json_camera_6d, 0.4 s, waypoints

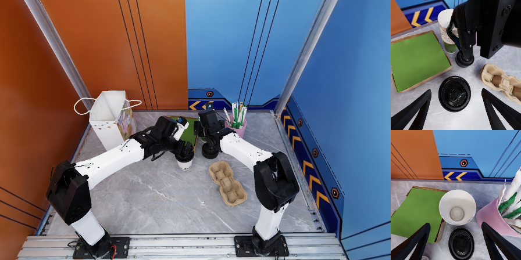R 60 -25 911, -4 -26 97, 100 -4 3, 92. L -55 63 841, 47 9 88, 81 37 -47, 89. Camera 858, 0 -65 -76
{"right": {"position": [0.060, -0.025, 0.911], "rotation": [-0.035, -0.965, -0.260, 0.999, -0.044, 0.029], "gripper": 0.092}, "left": {"position": [-0.055, 0.063, 0.841], "rotation": [0.364, -0.926, -0.097, 0.806, 0.365, -0.466], "gripper": 0.089}}

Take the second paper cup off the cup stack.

{"right": {"position": [0.059, -0.025, 0.912], "rotation": [-0.039, -0.965, -0.260, 0.998, -0.048, 0.029], "gripper": 0.092}, "left": {"position": [-0.078, 0.079, 0.835], "rotation": [0.260, -0.888, 0.378, 0.961, 0.201, -0.189], "gripper": 0.088}}
